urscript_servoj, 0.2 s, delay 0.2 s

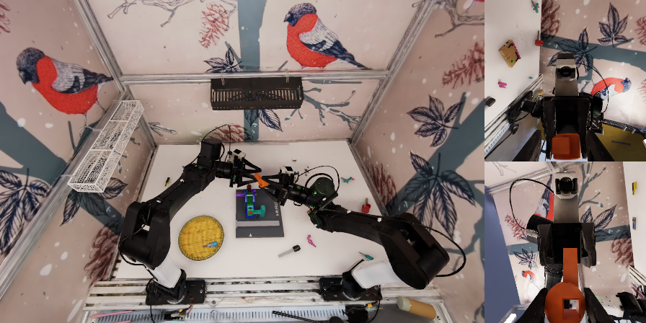R joints 31 83 34 60 -41 110, 282 -9 282, 31 94 13, -19 20 -96, 31. L joints -21 95 70 -9 70 -69, 319 15 277, -6 -98 -19, 17 -20 97, 42. Camera -119 63 883, 64 0 -77, -2 -100 -1
servoj([0.5395, 1.4535, 0.5936, 1.0437, -0.7125, 1.9241]) # right
rq_move(164) # right
servoj([-0.3709, 1.6506, 1.2304, -0.1503, 1.2175, -1.1991]) # left
rq_move(134) # left

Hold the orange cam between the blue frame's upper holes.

servoj([0.5399, 1.4506, 0.5935, 1.0432, -0.7104, 1.9222]) # right
rq_move(255) # right
servoj([-0.3720, 1.6523, 1.2391, -0.1729, 1.2119, -1.1832]) # left
rq_move(255) # left
